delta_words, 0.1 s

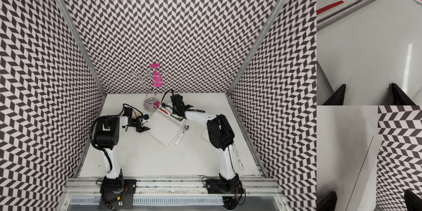R 131 771 645, 4 58 81, 2 -81 58, 90. L -92 860 503, 78 59 20, 20 7 -98, 64. Camera 881, -1 78 63, 100 1 0

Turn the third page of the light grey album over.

R down 10 tipnear 2 open 1 L left 1 down 4 near 1 tipnear 1 tipleft 1 open 1
